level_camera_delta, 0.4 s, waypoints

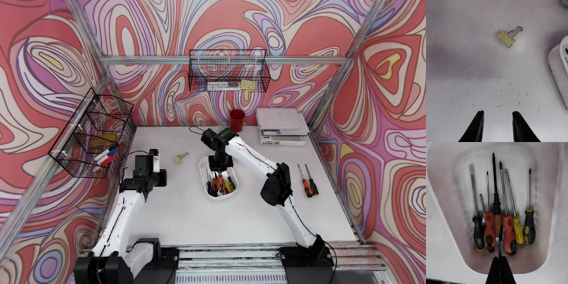R 28 775 468, -5 100 2, 99 5 12, 2. L -233 733 422, 1 78 63, 100 -1 0, 30. Camera 898, 0 77 64, 100 0 0

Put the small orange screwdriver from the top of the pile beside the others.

R664509531496508498498 L500500500500500500499
